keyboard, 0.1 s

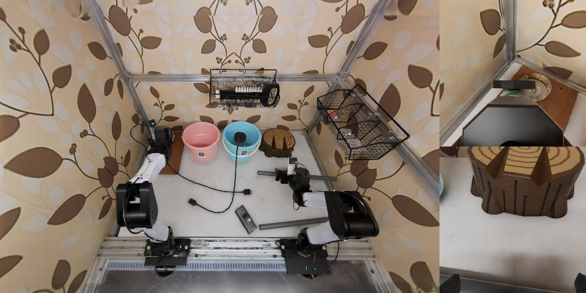R 364 815 496, -2 46 89, 100 -1 2, 93. L -330 655 596, -47 45 76, 85 0 53, 62. Camera 888, 0 77 63, 100 1 0

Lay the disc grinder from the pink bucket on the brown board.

L> d1 f1 s2 x40
